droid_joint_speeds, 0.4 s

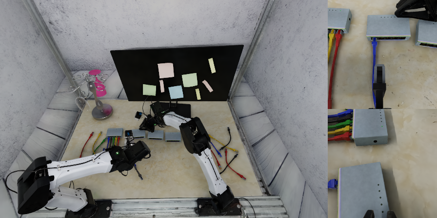R joints 33 140 107 -22 -40 -40, 437 93 54, 5 78 -63, 100 -8 -1, 11. L joints -58 78 48 -38 -39 -56, 246 117 128, 70 8 -71, 10 -99 -2, 6. Camera -146 -47 877, 67 -1 -74, -1 -100 -1

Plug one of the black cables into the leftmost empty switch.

[0.00, 0.00, 0.00, 0.00, 0.00, 0.00, 0.87, 0.23, 0.33, -0.32, 0.84, 0.12, 0.30, 1.00]
